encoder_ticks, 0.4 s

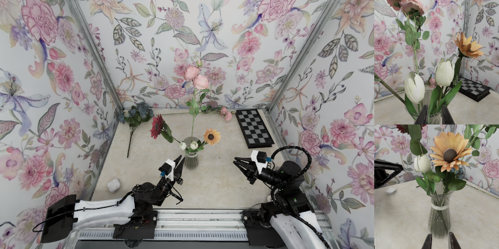R joints 11 21 24 -10 -47 -4, 171 -146 278, 53 84 -7, 85 -53 0, 16. L joints -72 44 9 51 -39 11, 180 86 279, 83 -52 21, -53 -85 0, 15. Camera -128 62 882, 64 0 -77, 0 -100 0
2177,2284,2323,1935,1512,2001,16,1227,2543,2153,2630,1605,2168,15

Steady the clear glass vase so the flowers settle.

2177,2284,2323,1935,1512,2001,16,1267,2170,2200,2053,1701,2074,16
